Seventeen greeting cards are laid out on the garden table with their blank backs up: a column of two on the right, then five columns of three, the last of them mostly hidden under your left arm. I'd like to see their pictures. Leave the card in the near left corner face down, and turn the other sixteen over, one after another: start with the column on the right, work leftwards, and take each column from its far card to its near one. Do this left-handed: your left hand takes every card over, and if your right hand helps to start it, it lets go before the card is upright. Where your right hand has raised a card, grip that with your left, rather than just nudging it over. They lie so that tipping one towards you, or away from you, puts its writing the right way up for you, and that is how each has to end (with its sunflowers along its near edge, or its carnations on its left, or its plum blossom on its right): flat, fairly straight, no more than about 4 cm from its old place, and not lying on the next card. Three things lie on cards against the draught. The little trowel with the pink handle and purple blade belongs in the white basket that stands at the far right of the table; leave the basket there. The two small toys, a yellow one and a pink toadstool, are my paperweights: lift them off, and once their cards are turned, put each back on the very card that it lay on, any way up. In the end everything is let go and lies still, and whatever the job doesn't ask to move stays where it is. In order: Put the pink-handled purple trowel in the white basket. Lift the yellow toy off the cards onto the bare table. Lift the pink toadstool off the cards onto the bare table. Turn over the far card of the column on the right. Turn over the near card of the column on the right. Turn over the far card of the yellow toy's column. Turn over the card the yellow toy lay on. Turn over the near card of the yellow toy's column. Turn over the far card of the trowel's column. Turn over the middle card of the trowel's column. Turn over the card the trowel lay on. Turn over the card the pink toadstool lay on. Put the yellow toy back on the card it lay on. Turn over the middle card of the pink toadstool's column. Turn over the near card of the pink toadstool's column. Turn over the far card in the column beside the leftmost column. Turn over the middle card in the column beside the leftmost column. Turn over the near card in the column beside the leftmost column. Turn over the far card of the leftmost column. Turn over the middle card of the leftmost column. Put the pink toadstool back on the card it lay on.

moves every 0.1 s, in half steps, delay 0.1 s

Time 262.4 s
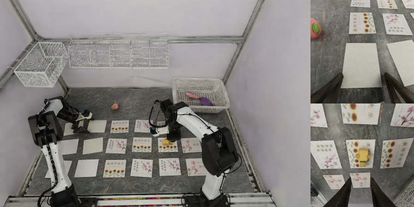C551 R525704353500600499499501600041 L403722382572569497500497400091

L496498508
L496498508
L496498508
L495498506
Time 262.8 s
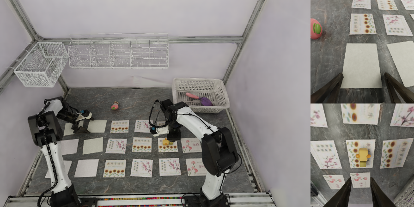C551 R525704353500600499499501600041 L403722382573568498501497400091

L495498506
L496498505
L497498502
L497498499
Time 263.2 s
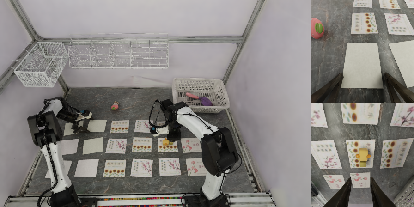C551 R525704353500600499499501600041 L402722383573569500502498400091

L499496498
L499496498
L501496497
L501496497
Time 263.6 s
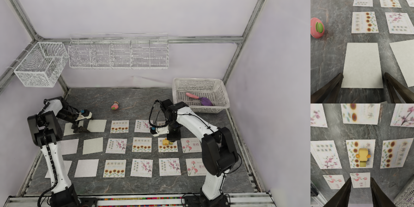C551 R525704353500600499499501600041 L402722384572570500502499400091

L501496497
L501496497
L501496497
L501496497
L500488500
L498478504
L499474506
L502472503
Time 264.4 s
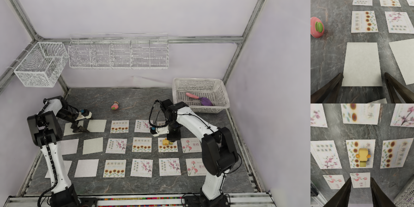C551 R525704353500600499499501600041 L401721384571571500501499400091

L506490498
L506502498
L506508501
L506512501
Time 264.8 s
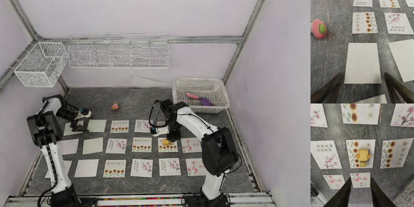C551 R525704353500600499499501600041 L401720384570571500501499400091

L506514501
L506514501
L506514501
L506514501
L506512501
L507512500
L507512500498500494500
L506512501
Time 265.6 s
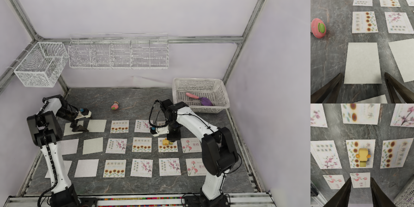C551 R525704353500600499499501600041 L401720384570571500501499400091

L507508503
L507508503
L505506504
L504502502
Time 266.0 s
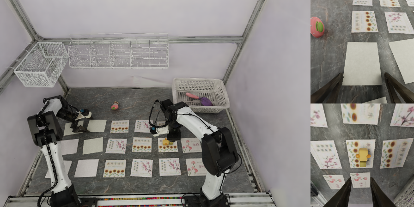C551 R525704353500600499499501600041 L401721384571570499501498400091

L502496503
L501496502
hold
hold
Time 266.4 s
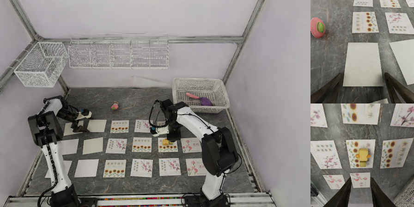C551 R525704353500600499499501600041 L401721384572570500501498400091

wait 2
L501502497
L501504497
L502504499
L502506499
L502506499
L502506499
L502506499
L500506500
L500510500
L502514499
L500510500
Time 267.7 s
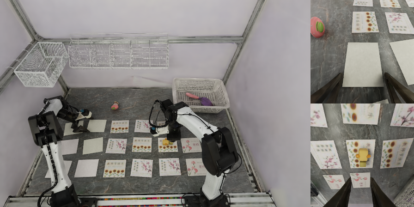C551 R525704353500600499499501600041 L402722384572569499501498400091

L500506500
L500506500
L500508500
L500508500501500502494
L502508499501500502494
L502506499
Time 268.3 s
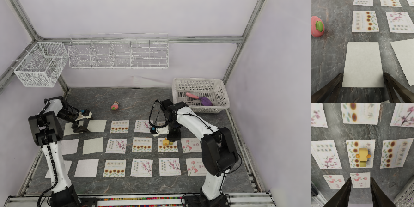C551 R525704353500600499499501600041 L402723384572569500501498400088

L499506498
L496506498
L493506497
L493494497
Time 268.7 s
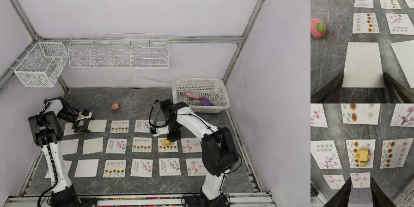C551 R525704353500600499499501600041 L402723384574568500502499400088

L493480497
L494468499
L494456499
L494456499
L497458499
